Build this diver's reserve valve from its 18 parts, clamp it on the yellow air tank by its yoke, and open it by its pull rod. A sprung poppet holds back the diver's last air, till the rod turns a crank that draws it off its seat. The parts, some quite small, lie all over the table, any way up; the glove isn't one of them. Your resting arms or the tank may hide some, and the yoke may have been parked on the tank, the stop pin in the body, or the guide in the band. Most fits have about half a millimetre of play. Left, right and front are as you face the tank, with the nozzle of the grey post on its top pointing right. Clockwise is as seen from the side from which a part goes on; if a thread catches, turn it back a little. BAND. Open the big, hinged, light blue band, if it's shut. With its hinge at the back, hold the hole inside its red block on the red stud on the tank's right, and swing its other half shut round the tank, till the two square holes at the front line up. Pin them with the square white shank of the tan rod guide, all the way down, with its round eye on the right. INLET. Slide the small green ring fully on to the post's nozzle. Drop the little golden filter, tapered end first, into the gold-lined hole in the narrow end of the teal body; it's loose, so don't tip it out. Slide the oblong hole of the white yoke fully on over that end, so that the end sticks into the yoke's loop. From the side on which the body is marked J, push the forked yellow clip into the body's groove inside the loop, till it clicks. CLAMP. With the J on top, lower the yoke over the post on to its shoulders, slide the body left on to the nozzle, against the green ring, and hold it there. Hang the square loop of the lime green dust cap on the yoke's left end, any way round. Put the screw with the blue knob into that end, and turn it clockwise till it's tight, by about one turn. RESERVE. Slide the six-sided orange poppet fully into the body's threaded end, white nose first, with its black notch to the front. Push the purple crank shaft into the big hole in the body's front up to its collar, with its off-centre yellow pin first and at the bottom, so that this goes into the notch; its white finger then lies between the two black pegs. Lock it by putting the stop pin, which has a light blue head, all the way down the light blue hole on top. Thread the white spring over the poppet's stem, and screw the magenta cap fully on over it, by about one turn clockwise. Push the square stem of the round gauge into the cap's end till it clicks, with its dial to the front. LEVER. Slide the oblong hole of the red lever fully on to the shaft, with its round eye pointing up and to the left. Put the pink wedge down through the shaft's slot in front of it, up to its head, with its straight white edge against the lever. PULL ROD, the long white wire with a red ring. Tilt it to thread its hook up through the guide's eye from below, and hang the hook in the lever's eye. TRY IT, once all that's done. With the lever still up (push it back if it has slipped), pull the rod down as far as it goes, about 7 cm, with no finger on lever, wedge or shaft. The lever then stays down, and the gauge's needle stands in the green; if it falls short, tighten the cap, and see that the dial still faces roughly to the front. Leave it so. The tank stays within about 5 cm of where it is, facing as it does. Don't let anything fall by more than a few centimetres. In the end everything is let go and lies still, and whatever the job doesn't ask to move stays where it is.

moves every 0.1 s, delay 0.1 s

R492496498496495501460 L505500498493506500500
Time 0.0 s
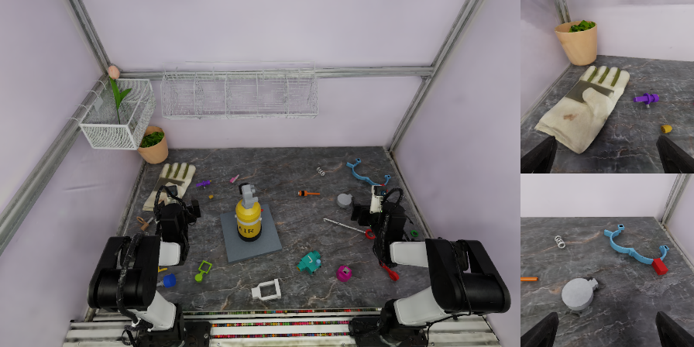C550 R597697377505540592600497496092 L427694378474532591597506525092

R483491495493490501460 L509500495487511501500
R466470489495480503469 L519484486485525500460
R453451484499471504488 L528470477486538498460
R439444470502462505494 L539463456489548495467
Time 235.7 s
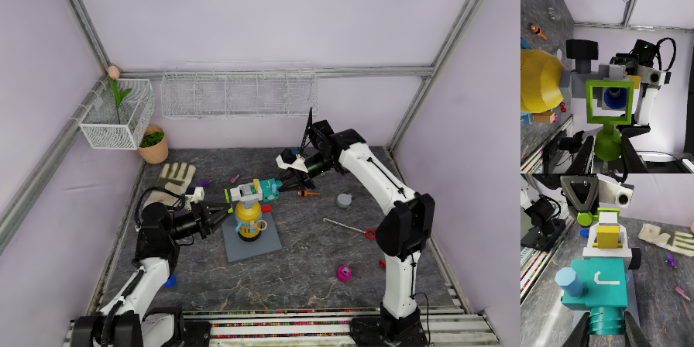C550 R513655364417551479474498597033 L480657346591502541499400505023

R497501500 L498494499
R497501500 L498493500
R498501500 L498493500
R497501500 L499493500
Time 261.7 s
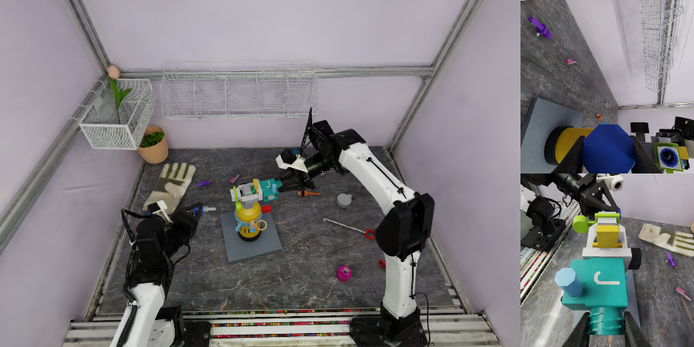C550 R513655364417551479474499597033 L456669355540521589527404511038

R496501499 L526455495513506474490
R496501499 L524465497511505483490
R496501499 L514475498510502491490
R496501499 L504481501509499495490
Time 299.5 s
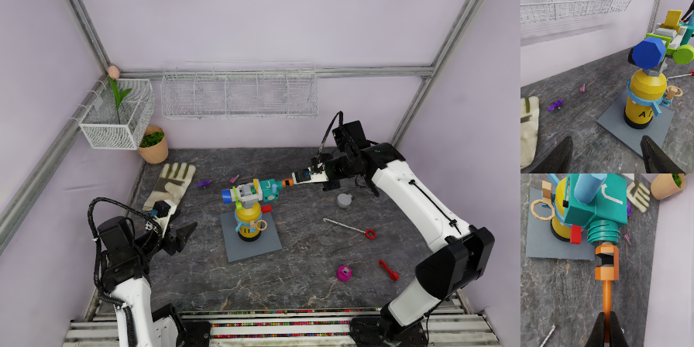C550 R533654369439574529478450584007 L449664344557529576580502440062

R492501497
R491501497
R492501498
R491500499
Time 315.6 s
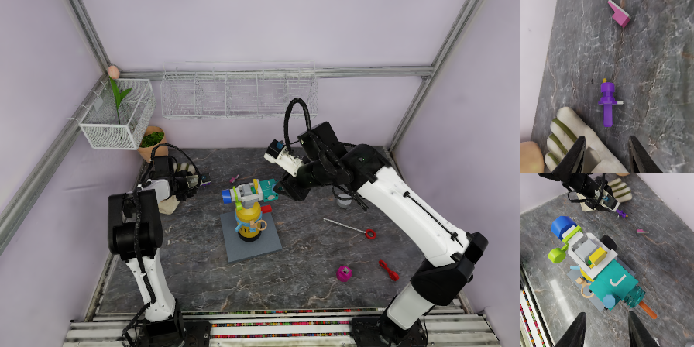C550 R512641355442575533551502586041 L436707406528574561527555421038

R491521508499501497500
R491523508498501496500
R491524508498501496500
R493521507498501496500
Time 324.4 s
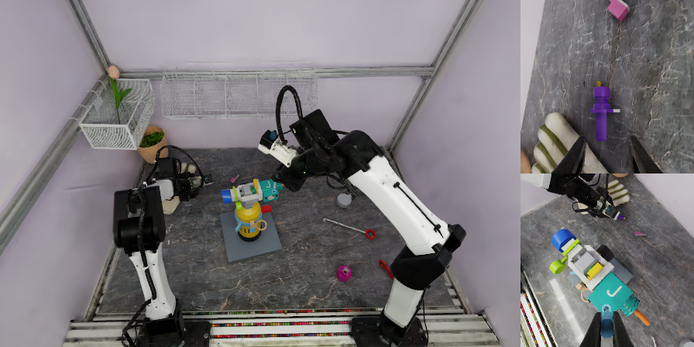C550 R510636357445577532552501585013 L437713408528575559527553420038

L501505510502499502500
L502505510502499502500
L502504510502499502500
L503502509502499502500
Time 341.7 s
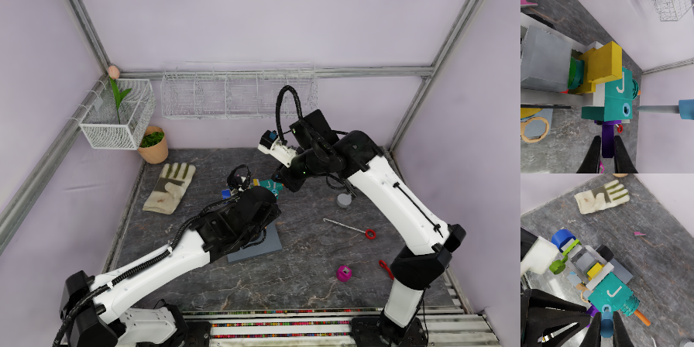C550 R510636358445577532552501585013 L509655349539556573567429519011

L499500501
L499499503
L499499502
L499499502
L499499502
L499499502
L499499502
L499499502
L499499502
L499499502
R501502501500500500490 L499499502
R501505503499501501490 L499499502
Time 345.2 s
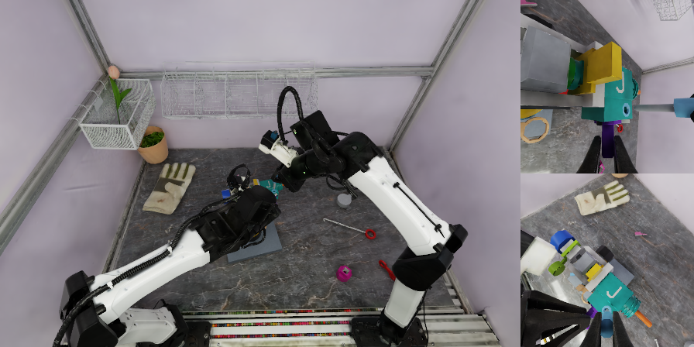C550 R509637358444576532553503585012 L509655349539556573567429519010

R499505500 L499499502
R499504501 L499499502
R499504501 L499499502
R499503502 L499499502
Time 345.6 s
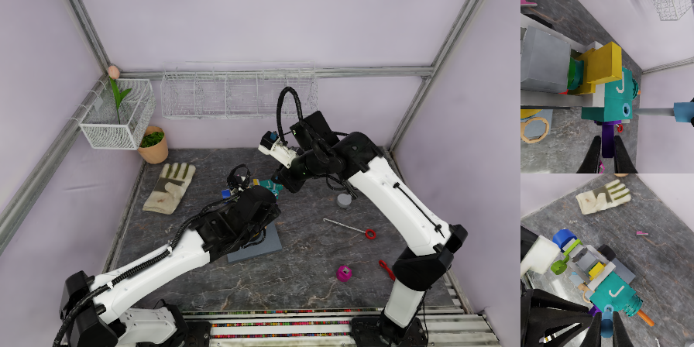C550 R509637357444577531553504585012 L509655349539556573567429519010

R499503501 L499499502
R500502501 L499499502
L499499502
L499499502
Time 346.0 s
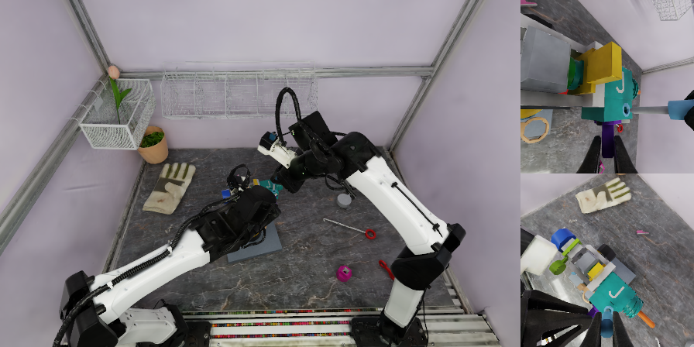C550 R509638357444577531553504585012 L509655349539556573567429519010

L499499502
R501502502 L499499502
R502503503500501501490 L499499502
R502505503 L499499502
R502506503 L499499502
R502504502 L499499502
R502502501 L499499502
R502500501503500503490 L499499502
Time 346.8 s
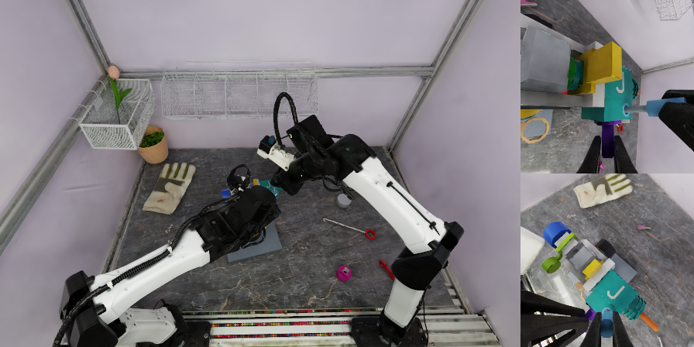C550 R509642358446579529553505585012 L509655349539556573567429519010

R502499501503500503490 L499499502
R501499501503500503490 L499499502
R500500501502500502490 L499499502
R500502500 L499499502
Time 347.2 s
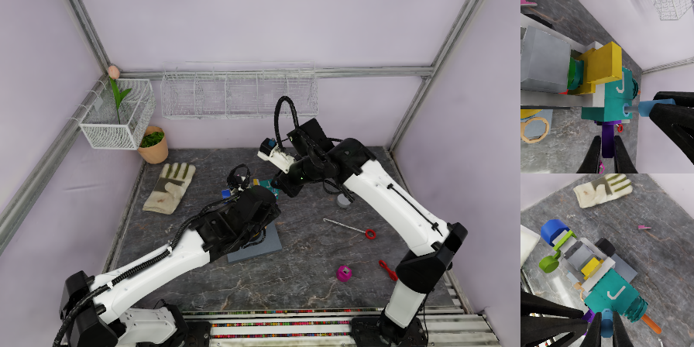C550 R509644358445578530553505585012 L509655349539556573567429519010

R499503500 L499499502
R499505500 L499499502
R499507500 L499499502
R499507500 L499499502
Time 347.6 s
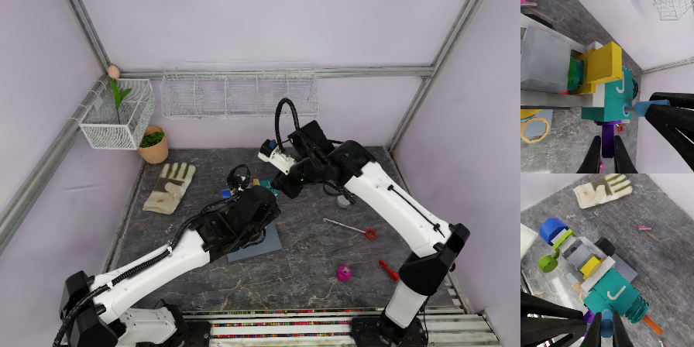C550 R509645358445578530553505585012 L509655349539556573567429519011

R499508500 L499499502
R499510500 L499499502
R499510500 L499499502
R499508500 L499499502
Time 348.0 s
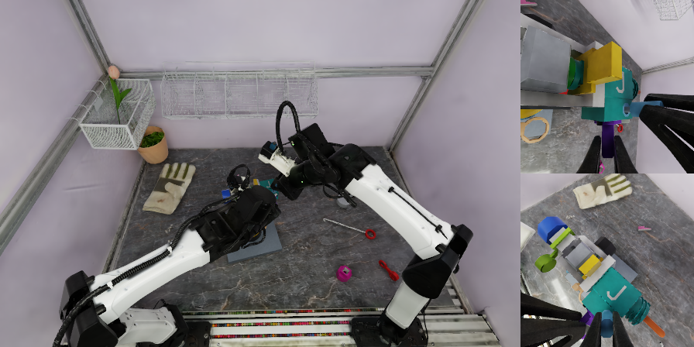C550 R510646358444577531553504585012 L509655349539556573567429519011

R499508500 L499499502
R499508500 L499499502
R499508500 L499499502
R499508500 L499499502
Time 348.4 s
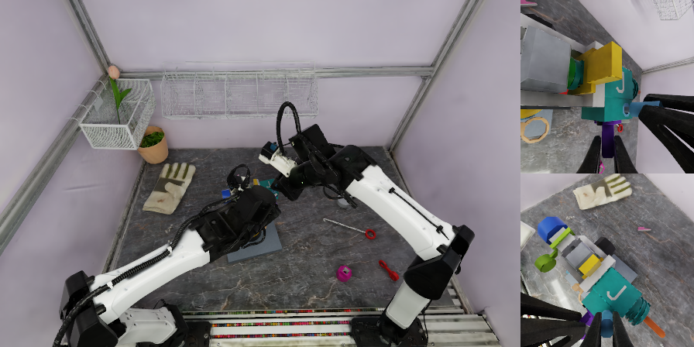C550 R510646357444576531553504585012 L509655349539556573567429519010

R499507500 L499499502
R499507500 L499499502
R499508500 L499499502
R499504500 L499499502
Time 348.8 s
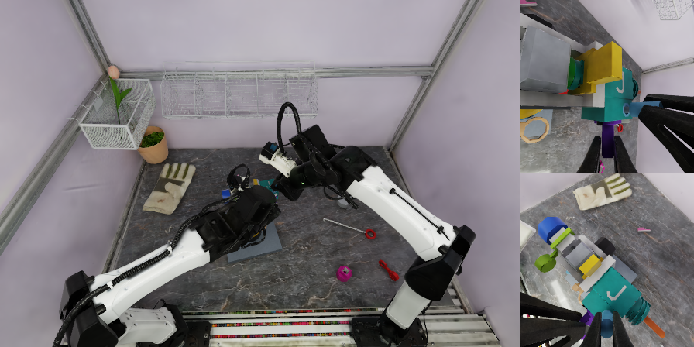C550 R510646357443576532553504585012 L509655349539556573567429519010

R499502500499500498490 L499499502
R499498500499500497490 L499499502
R500497501499500497490 L499499502
R501498499 L499499502
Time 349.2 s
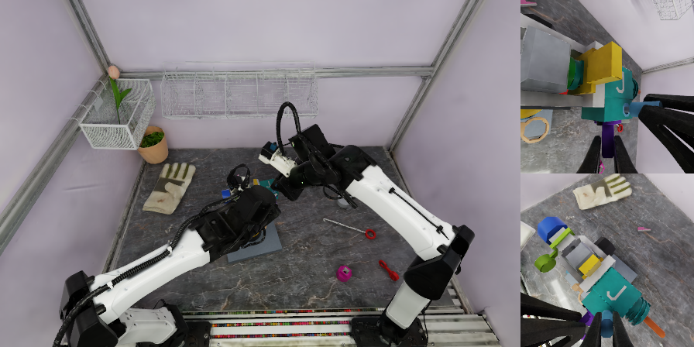C550 R509646358444577531553504585012 L509655349539556573567429519010

R501498498 L499499502
R500499498 L499499502
R498499498 L499499502
R499500501 L499499502
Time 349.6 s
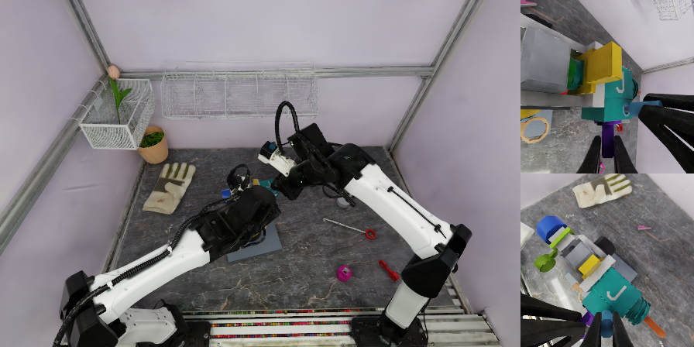C550 R509646358445578531553504585012 L509655349539556573567429519010

R500500504500501499490 L499499502
R500500504 L499499502
R501501504 L499499502
R503501505 L499499502
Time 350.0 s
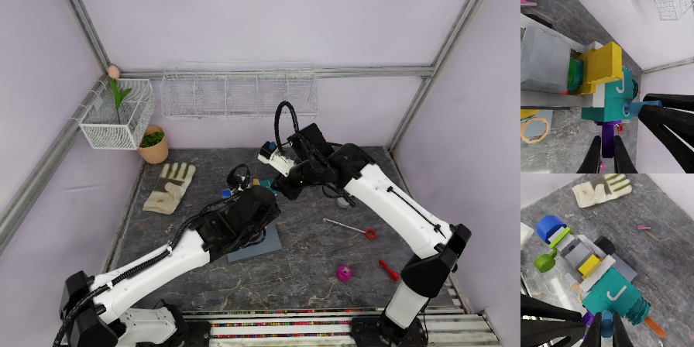C550 R509646358445578531553504585012 L509655349539556573567429519010

R503501502 L499499502
R503502499 L499499502
R501503499 L499499502
R500503499 L499499502
R500506500 L499499502
R500508500 L499499502
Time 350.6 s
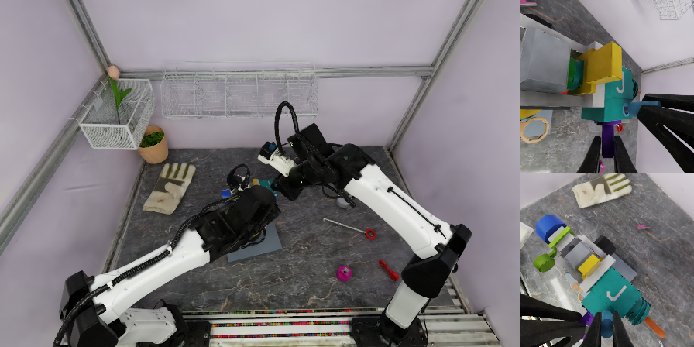C550 R509646358445578531553504585012 L509655349539556573567429519010

R500508500 L499499502
R500506500 L499499502
R500505500 L499499502
R500505500 L499499502
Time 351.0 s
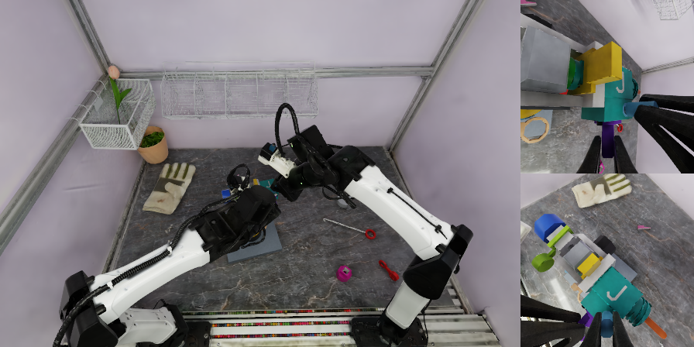C550 R509647357445577531553504585012 L509655349539556573567429519010

R500505500 L499499502
R500505500 L499499502
R500504500 L499499502
R500503500 L499499502
R500503500 L499499502
R500503500 L499499502
R501496499500499501516 L499499502500499498514
R502489498501498502516 L499499502500499498514
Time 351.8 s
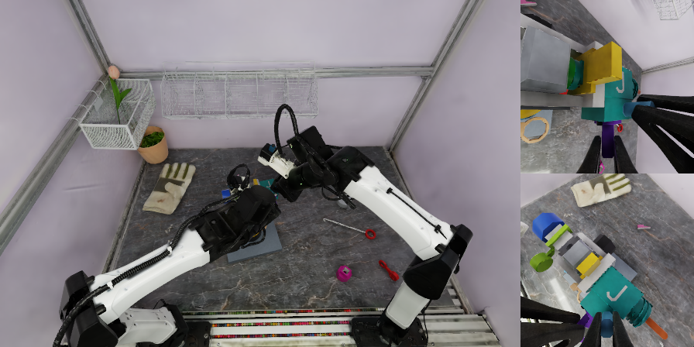C550 R509647357445578532553503584013 L509655349539556573567429519011

R508481496501499503513 L494496489499500501511
R514472494502499503500 L492497471497503505500
R509463502506498508520 L489498459495509506500
R502454510510497513520 L488497453494514506500
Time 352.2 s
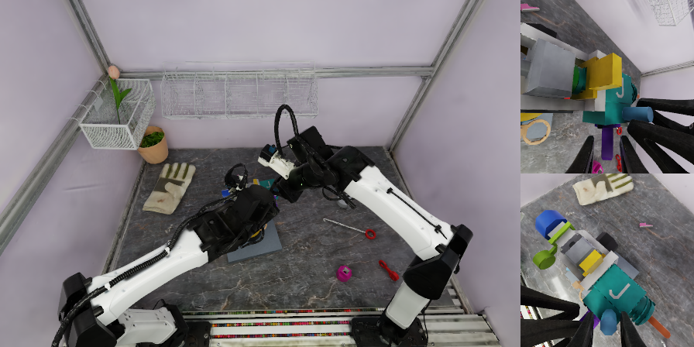C550 R510647357445578530553505585032 L507653348539556574567428519023

R494449521515496519510 L487502449497529508500
R486444529519494523500 L491512442500544511500
R484433539526492528500 L488519438509556513500
R485426546531491531500 L486519438517562512500
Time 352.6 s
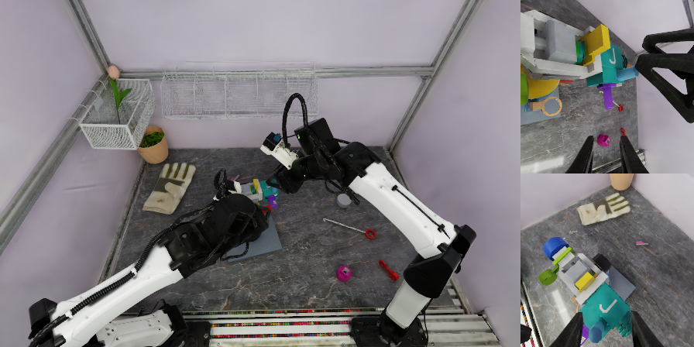C550 R508639363434567535551505586046 L503650337553555564571430501023

R498429559537491531500 L481518449526560510500
R508433568541492530500 L479516459533556508500
R524458573537497523500 L474517478536544508500
R534480574533501517500 L474514491538536507500
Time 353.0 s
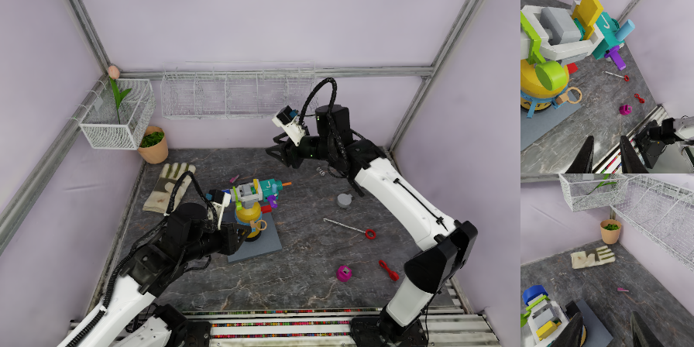C550 R509626382419535547548495588046 L490656329571549550570444456023

R542508567523506509500 L469511504537525508500
R547523562516509504500 L466510511536518508500
R549534552509511502500 L458510514533510510500
R549540545504513500500 L453509516532505511500
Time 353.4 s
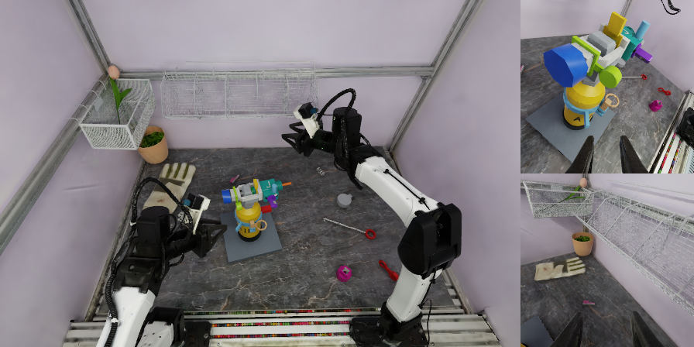C550 R523637404421522558556487582046 L473661337570540559571470436023

R549545537500513499500 L454507513525501510500
R549547534498514498500 L459507509519498509500
R551549530496515498500 L472503503514500507500
R553552528495516498500 L481501500511501505500
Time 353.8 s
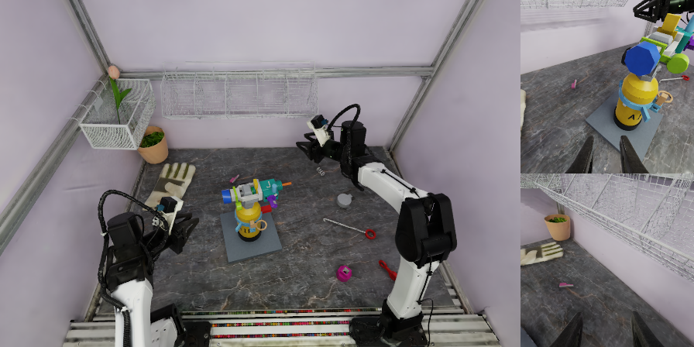C550 R538657414430528566566491574046 L452664344557533575581495442023

R553552523495515497500 L495500497506504502500
R552551521495515497500 L505501495503506499500
R551549517496514497500 L512502493501508498500
R549547515496514497500 L513502493500507497500
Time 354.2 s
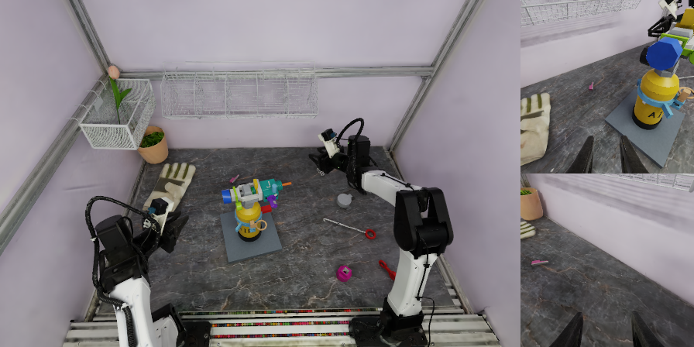C550 R553678419441538571576497565046 L446664346552531580583504445023

R546544512497513498500 L512503493499507496500
R543541511497512498500 L512503493499506496500
R535537509497510498500 L511503494499506496500
R529535508497509498500 L508503495498504497500
